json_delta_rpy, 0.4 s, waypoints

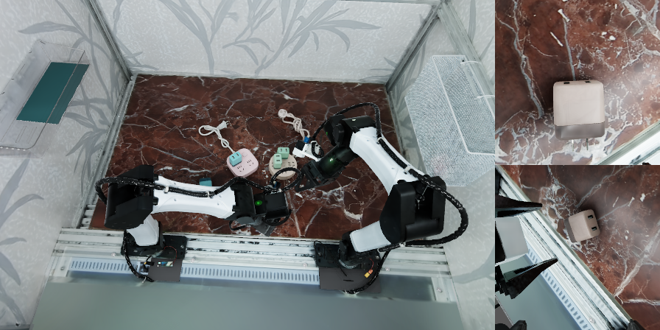R 169 -150 158, -33 55 -77, 43 -64 -64, 61. L 93 -26 72, 23 -20 -95, -52 -85 6, 75. Camera -173 9 922, 47 2 -88, 5 -100 1

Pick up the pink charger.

{"right": {"position": {"x": 4.1, "y": -1.4, "z": 15.1}, "rotation": {"roll": 0.8, "pitch": 3.5, "yaw": -7.9}, "grip": 0.65}, "left": {"position": {"x": -5.4, "y": 0.1, "z": -0.6}, "rotation": {"roll": 2.5, "pitch": -2.5, "yaw": 1.6}, "grip": 0.81}}
